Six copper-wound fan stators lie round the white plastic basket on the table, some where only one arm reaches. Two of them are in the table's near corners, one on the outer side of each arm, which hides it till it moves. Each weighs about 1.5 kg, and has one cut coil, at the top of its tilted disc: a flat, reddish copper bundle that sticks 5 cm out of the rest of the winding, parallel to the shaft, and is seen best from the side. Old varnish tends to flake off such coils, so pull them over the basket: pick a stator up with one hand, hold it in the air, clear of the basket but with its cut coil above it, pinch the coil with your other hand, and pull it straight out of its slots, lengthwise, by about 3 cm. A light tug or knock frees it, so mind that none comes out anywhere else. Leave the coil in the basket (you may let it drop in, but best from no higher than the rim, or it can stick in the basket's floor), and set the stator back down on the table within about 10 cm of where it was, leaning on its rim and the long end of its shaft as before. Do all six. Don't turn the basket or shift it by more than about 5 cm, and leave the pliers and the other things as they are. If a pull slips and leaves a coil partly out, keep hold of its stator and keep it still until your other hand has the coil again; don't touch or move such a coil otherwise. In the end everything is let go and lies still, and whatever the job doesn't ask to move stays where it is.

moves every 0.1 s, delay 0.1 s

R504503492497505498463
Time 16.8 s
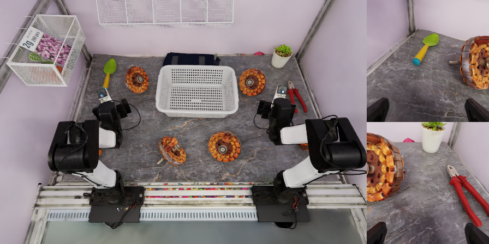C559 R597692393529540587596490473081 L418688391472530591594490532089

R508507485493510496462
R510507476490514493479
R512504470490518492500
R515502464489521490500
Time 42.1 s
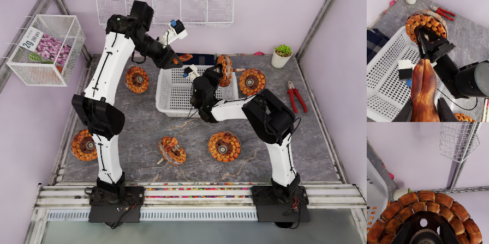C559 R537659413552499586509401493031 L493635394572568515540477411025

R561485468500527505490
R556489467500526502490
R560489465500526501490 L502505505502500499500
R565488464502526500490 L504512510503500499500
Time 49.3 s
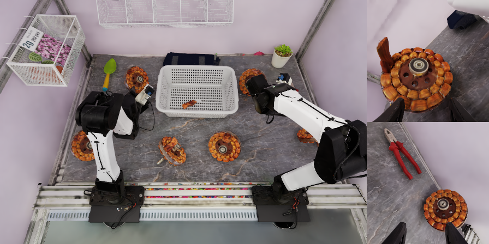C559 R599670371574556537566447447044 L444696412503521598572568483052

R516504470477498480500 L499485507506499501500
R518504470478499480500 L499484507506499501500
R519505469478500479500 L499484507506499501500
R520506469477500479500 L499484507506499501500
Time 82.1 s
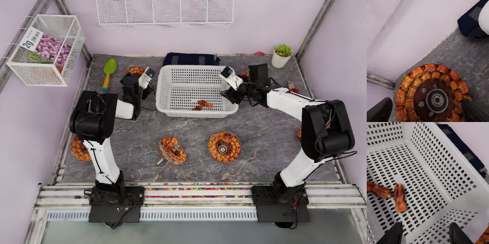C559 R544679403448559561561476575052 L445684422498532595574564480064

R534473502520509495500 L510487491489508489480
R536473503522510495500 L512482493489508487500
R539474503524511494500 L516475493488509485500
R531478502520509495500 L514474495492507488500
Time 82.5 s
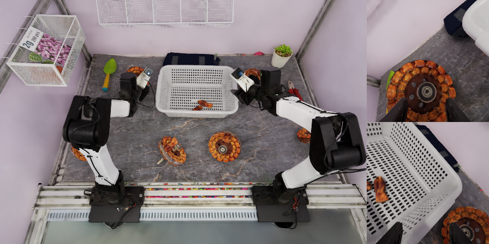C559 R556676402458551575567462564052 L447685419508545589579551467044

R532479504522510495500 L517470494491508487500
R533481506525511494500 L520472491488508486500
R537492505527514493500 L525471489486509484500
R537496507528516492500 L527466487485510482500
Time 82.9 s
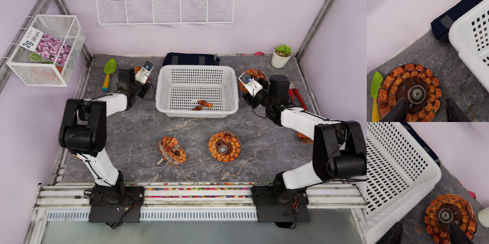C559 R566678401469542585571451550052 L452680417519554582583536457044

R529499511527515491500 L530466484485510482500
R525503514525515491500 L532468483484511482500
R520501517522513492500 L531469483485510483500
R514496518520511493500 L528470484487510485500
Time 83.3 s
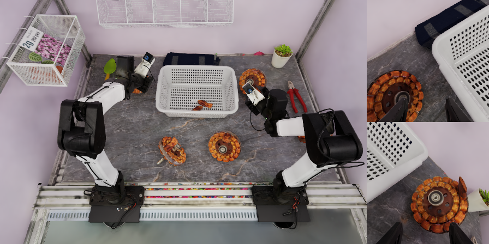C559 R573688404484533593572439534052 L459674415533561572584515448044

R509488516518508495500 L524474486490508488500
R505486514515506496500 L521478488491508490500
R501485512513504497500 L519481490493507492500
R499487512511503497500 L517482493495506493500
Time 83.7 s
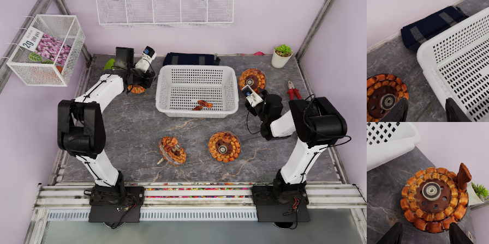C559 R576692407492526596571434524052 L463669413542564564582502444044

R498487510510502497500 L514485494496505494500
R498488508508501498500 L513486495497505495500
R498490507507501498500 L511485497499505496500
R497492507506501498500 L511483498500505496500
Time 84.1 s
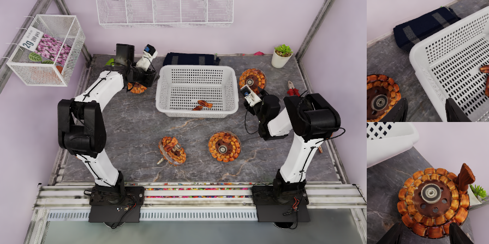C559 R576693409494524597571432521052 L465668412546565560582496442044

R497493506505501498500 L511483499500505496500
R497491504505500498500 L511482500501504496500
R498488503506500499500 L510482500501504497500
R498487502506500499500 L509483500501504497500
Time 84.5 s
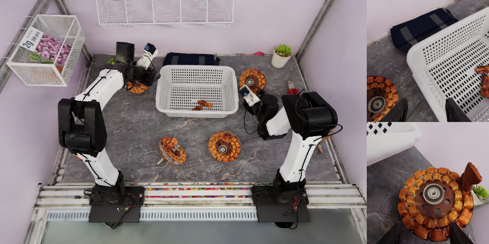C559 R576694410494524597570432521052 L466667412548565559581494442044

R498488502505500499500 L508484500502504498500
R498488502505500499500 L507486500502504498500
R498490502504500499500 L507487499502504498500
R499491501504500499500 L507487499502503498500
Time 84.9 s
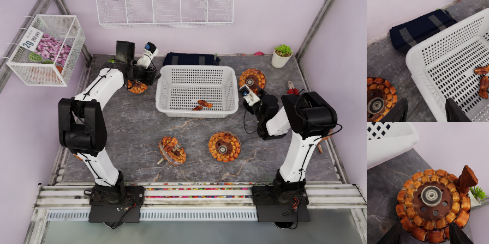C559 R575693410494522597570431519052 L467667412549565559580493441044

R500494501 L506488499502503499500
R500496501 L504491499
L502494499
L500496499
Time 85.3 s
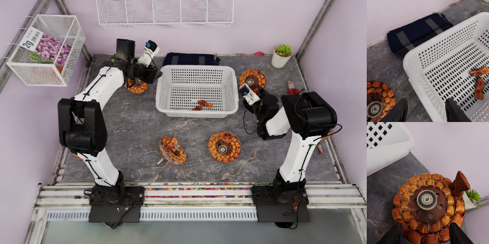C559 R575691411494519598569430517052 L468664413551564558579492439044

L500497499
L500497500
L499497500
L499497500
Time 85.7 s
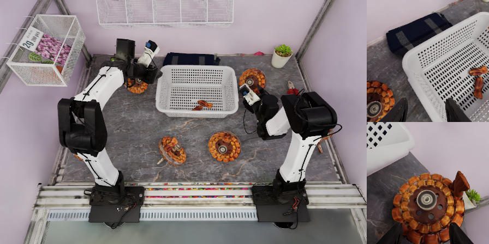C559 R575691411494519598569430517052 L468664412551564558579492439044

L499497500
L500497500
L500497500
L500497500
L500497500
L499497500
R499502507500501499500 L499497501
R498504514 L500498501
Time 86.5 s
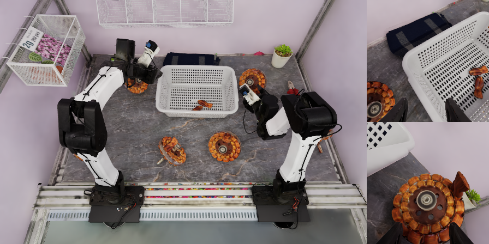C559 R575690411495518598569430517052 L468664412551564558579493439044

R497507522499502498500
R498512524498502498500
R499512516497501498500
R501513513496501499500
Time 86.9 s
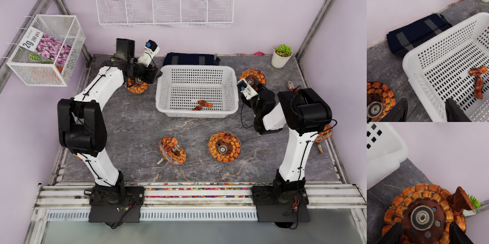C559 R574690419496515599569429514052 L468664412551564558579493439044

R501514511496500499500
R501513513496500499500
R502513509496500499500
R503513507496500499500
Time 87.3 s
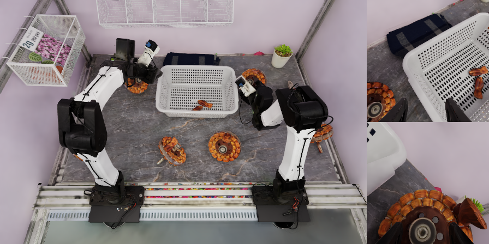C559 R573691423496516599569429515052 L468664412551564558579493439044

R503512506497500499500
R502512508497500499500
R502511506497500500500
R502510507
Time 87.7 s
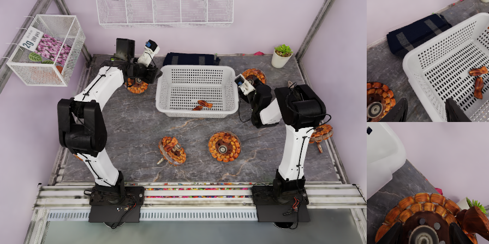C559 R573691426496516599569429515052 L468664412551564558579493439044

R502510506
R502511504497500500494
R503511502497500500494
R503511500497500500500
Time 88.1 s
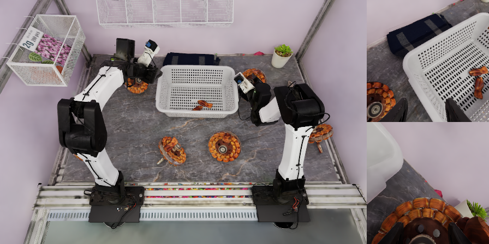C559 R572691427496516599569429514047 L468664412551564558579493439044

R503510500
R503509500
R503509500
R503508499497500500460
R503505500498500500460
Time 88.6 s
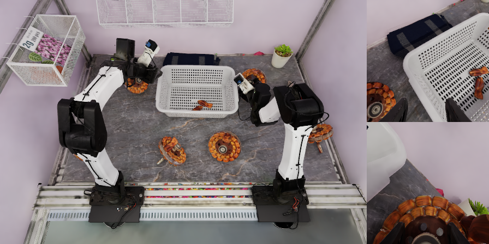C559 R573693427496517598569429515031 L468664412551563558579493439044

R501504499499500500470
R501504499499500500470
R501504499499500500470
R501503499
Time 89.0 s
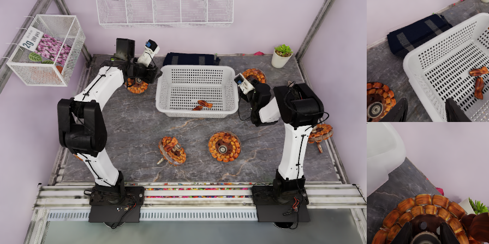C559 R573693427496517598568429515031 L468664412551563558579493439044

R501503499
R501503499
R501503499
R501503499
R501503499
R501503499
R501503499
R500503499
R500503499
R501503499
R501503499
R501503499
R500498501 L505499495495502497500
R500493503 L510498490490503494500
R500484506 L517495486486505491500
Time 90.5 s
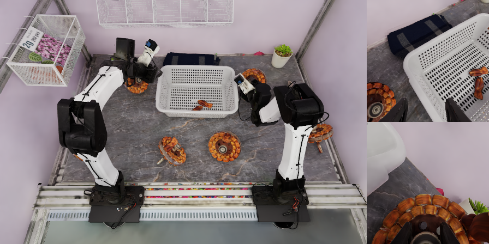C559 R573693427496517598568429515031 L469660413552563558578491438044

R500476509 L522499483482507488500
R500464512 L524503482479508487500
R499452515 L525506481477508487500
R500438518503501503490 L524505480477508487500
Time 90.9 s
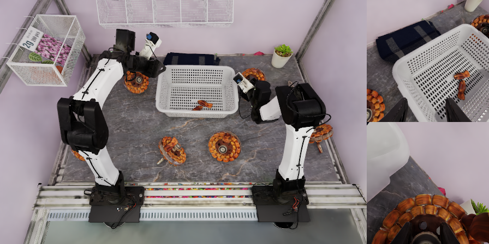C559 R573693429495525597565427522031 L474656411561563549574479436044

R500425521507501504490 L524503480478508488500
R500426518510501505490 L517506482482506491500
R500427515515502505490 L511510485485504494500
R500428513518502505490 L506513487488502496500
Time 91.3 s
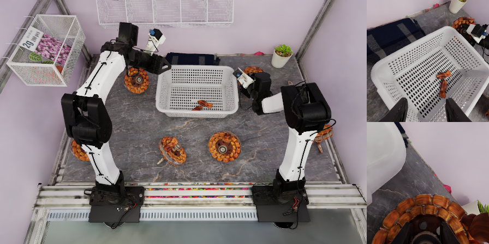C559 R572692431495535593565430530031 L479653409568562539568466435044

R500428513519502505490 L504513491490502497500
R500428512520502505490 L503512493492502497500
R500428512520502505490 L503512494493502498500
R500429512520502505490 L502510496494501498500
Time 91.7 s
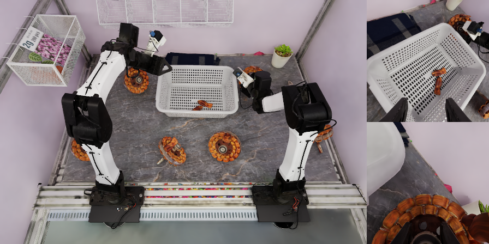C559 R573692431495536593565431531031 L480655407570563535567461436044

R500426514520502505490 L503506496495501498500
R499428515521501503490 L502502498497501498500
R498416520522501502490 L507495497495502496500
R497416520523500500490 L506494498496502497500
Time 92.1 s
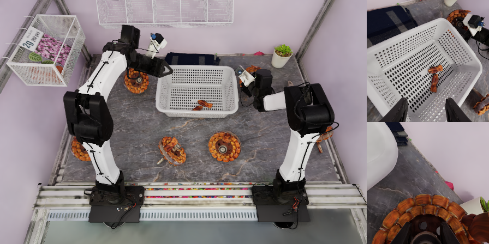C559 R573691431496540592568434532031 L481656406571563531565456438044

R497417519524500500490 L504495498498501498500
R497418518526499500490 L502499497
R496418518528499499490 L501500497
R496419519528499499490 L501500498
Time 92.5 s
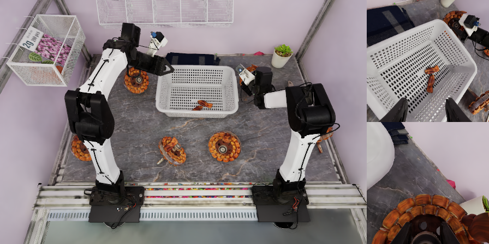C559 R573691431496543590569436533031 L482655406573562529564454438044

R496418519528499499490 L501500498
R496419519528499500490
R496420519529499500490
R496424519529499500490
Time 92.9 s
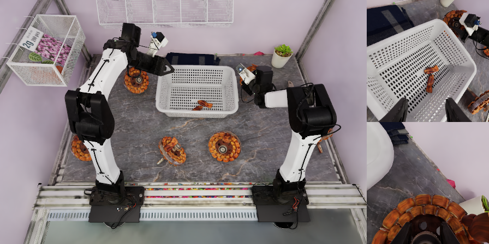C559 R573686431496541591568435532031 L482655406573562529564454438044

R496419522527499500490 L505495497497502497500
R497427521524500501490 L507494496495502496500
R501435515518500497490 L513489494492504493500
R505445506513501494490 L518486494489505491500
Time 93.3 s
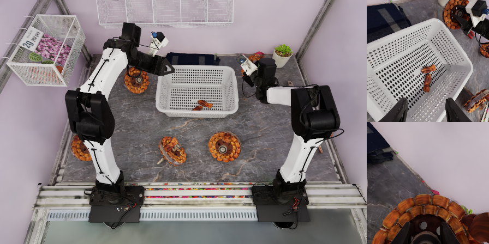C559 R573672435497531595567430525031 L484652405576560524560449439044

R509453495507503489490 L521486493487506490500
R511458489503504486490 L521486491485506489500
R509461481501506482490 L521487488483506489500
R506462476501507480490 L521486488483506488500
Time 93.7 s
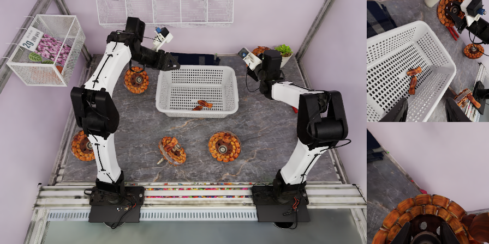C559 R577663429505537593557422527031 L491648403583554513551436443044

R497467471502508479490 L520486488483506488500
R488474468503507478490 L520487488483506489500
R489485477504505483490 L514490490487505491500
R489498474503505483490 L512492491488504492500
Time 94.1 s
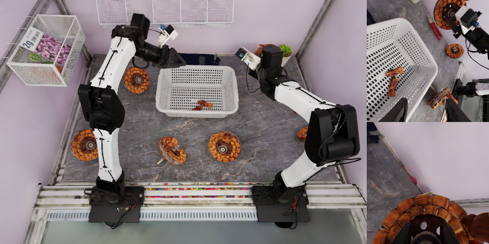C559 R573651420513534593543413525031 L496644402588548503542426448044

R493511471500507482490 L511493492489504493500
R496518470499508482490 L511492495491504494500
R492517470499506481490 L511494496492503495500
R487512470501503481490 L509497496493503495500
